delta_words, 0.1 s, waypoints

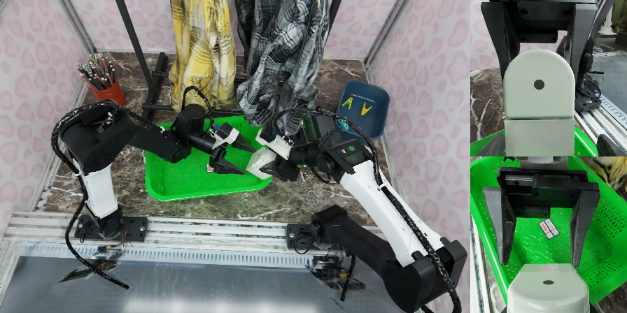R 102 679 349, -65 71 26, 38 1 92, 56. L 43 704 363, 91 8 -41, -41 -4 -91, 75. Camera 857, 2 88 47, 100 -2 0

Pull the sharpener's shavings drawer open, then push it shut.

R right 0 tipaway 0 close 40 L right 12 down 3 away 3 tipaway 1 ccw 3 close 1
